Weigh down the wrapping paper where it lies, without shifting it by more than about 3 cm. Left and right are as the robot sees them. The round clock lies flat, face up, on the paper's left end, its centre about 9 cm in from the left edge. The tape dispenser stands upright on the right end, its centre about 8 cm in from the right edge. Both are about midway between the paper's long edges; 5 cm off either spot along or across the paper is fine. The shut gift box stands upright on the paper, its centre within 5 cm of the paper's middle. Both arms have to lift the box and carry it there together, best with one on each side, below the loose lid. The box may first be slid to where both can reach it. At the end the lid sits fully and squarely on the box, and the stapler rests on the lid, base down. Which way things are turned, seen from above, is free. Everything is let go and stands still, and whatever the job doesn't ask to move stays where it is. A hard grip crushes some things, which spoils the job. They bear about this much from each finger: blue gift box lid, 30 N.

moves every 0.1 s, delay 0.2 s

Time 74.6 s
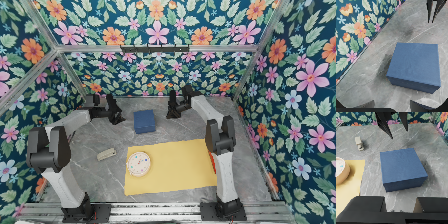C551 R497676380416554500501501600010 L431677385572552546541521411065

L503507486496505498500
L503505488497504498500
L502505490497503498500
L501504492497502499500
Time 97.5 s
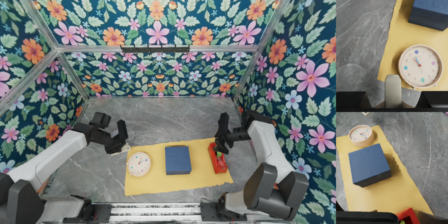C551 R556664332432570523533501594074 L441675328546587518532502405023

L539500505500494498490
L547500504500495498490
L539501504500496498490
L538500504500495498490
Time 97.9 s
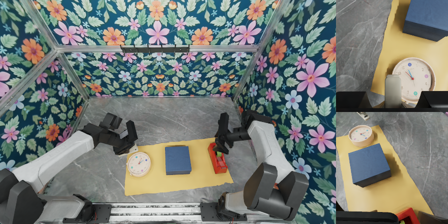C551 R556664332432570523533501594074 L451674327546587518533502405023

L539500504500495498490
L547499503500495498490
L539501502500496497490
L539501501500496497490
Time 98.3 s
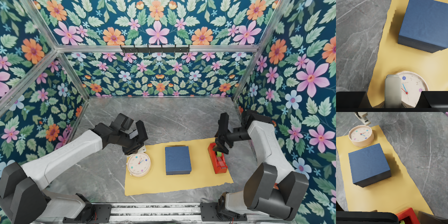C551 R556664332432570523533501594074 L464672326547587518532502405023

L540501501499495498490
L548500501500496498490
L555500496499497499490
L554502493498497499490
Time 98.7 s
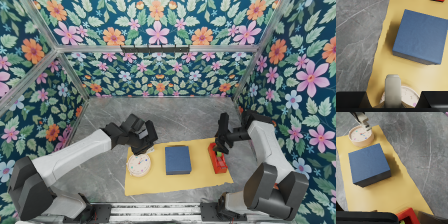C551 R556664332432570523533501594074 L473671326547587518533502406023

L547503494497496500490
L544505493497495501490
L543506491496495502490
L541507489496496503490
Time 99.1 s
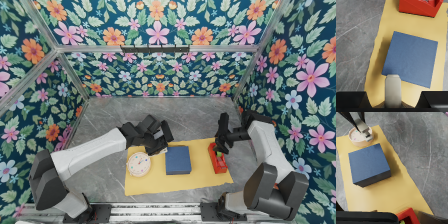C551 R556664332432570523533501594074 L491669325548586518532502405023

L542510488496496503490
L541513488496496503490
L537515489496496503490
L528529491496497503490
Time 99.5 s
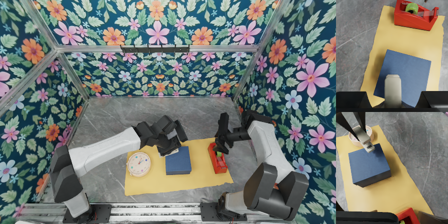C551 R556664332432570523533501594074 L505668323548586519532502405023

L519543492497497502490
L512540495497497502490
L510536496498497501490
L509530496
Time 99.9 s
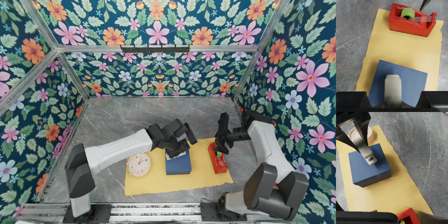C551 R556664332432570523533501594074 L509673322546587518533502406023

L509528495
L508529494
L508526494
L507523494
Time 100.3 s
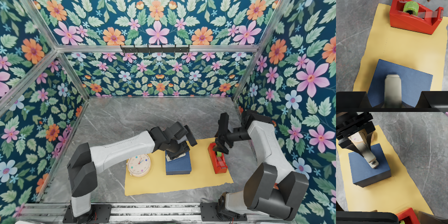C551 R556664332432570523533501594074 L509677323546587518534502406023

L507521494498499500533
L506521494498499500533
L506521493498499501525
L504521492497499501500
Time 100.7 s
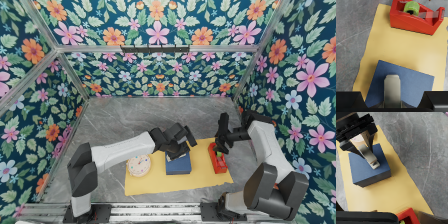C551 R556664332432570523533501594074 L510678323548586519534502406054

L503519492497499502500
L501514495
L501506498
L501505499
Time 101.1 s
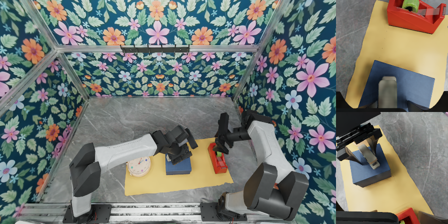C551 R556664332432570523533501594074 L511681321547587518535501406055

L500505499
L500505499
L493483498500500500500
L485462497501500499500
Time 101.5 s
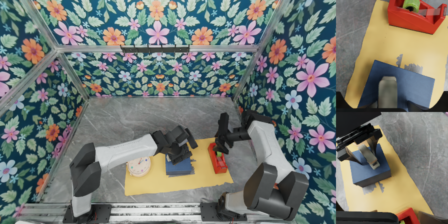C551 R556664332432570523533501594074 L511681321547587518535500406055

L477449496
L470437495500501499500
L464424494501501498509
L473430496502502496509
L468429496502502495505
L460431496502502497508
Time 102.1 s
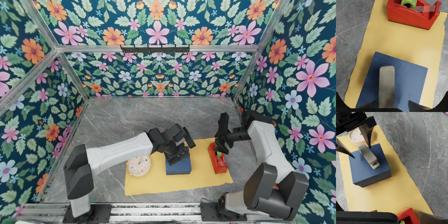C551 R556664332432570523533501594074 L505671319545588517536500407066

L452429495501502499508
L461438495501502498505
L472450494501503497500
L481466492501504497500
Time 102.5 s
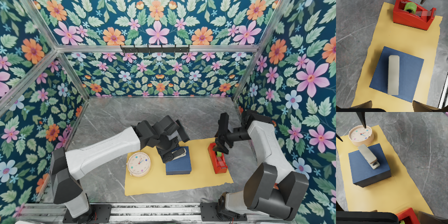C551 R556664332432570523533501594074 L496658320544587520538501408074

L485474492500504498500
L487474493500504497500
L488474493500504497500
L490474495501503497500
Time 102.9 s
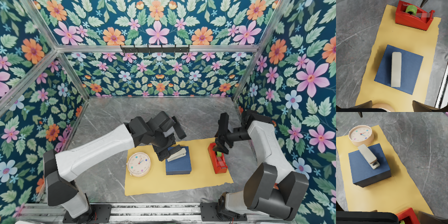C551 R556664332432570523533501594074 L495657319544588518537501407074

L493477498502502496500
L497486499501501498500
L498498499
L500505500
